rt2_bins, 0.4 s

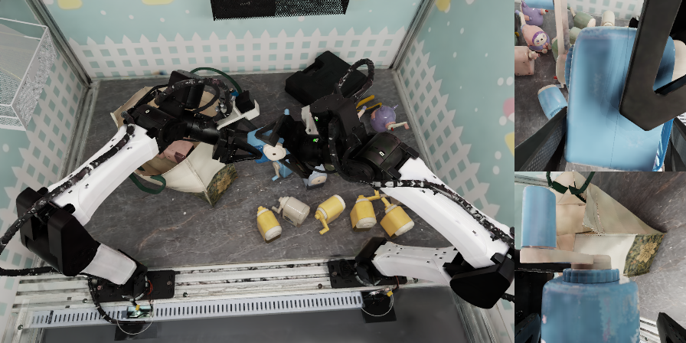R 223 -58 292, 45 68 -57, -20 -55 -81, 91. L 236 -22 290, -13 -92 -37, -98 6 19, 62. Camera -158 1 873, 49 -3 -87, -6 -100 0

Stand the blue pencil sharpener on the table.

0 128 128 127 128 129 127 209 128 128 127 129 128 129 200
